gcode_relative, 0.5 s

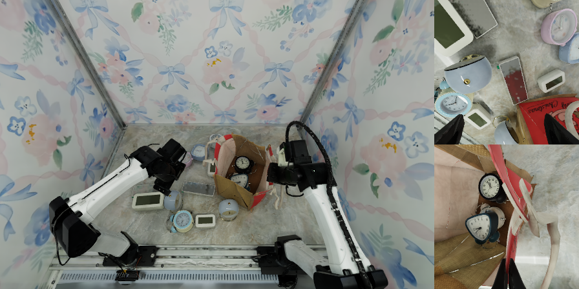R 242 -254 246, 47 18 -86, -9 -96 -26, 3. L 249 135 184, 24 -8 -97, 87 -43 25, 87. Camera -120 -42 884, 63 0 -78, 0 -100 0

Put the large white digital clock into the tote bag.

T1 G91 G1 X0.0 Y0.0 Z0.0 A0.0 B0.0 C0.0 S0.0
T2 G91 G1 X-11.0 Y52.1 Z-43.9 A2.3 B7.2 C12.8 S86.4
